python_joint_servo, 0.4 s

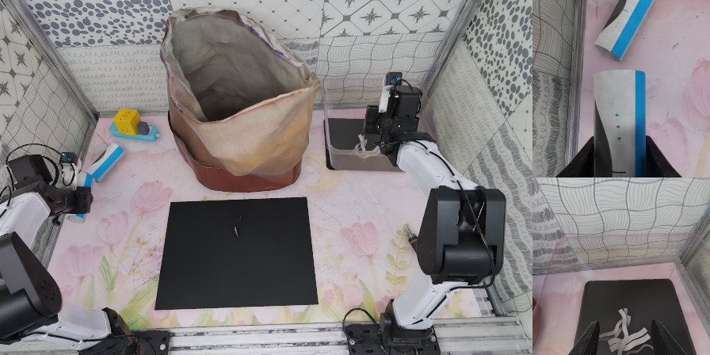R joints -3 100 73 -1 2 1, 524 -338 207, 87 -9 -49, -10 -99 0, 43. L joints 26 88 57 -26 5 27, 348 461 107, 52 15 -84, 2 -99 -16, 40. Camera -88 -40 850, 54 1 -84, -3 -100 -3
right.servo_j([-0.061, 1.742, 1.274, -0.022, 0.039, 0.019])
right.gripper.move(0.043)
left.servo_j([0.452, 1.532, 0.993, -0.458, 0.094, 0.467])
left.gripper.move(0.040)

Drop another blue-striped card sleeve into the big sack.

right.servo_j([-0.053, 1.470, 0.968, 0.001, 0.018, 0.005])
right.gripper.move(0.044)
left.servo_j([0.311, 1.424, 1.126, -0.623, 0.128, 0.339])
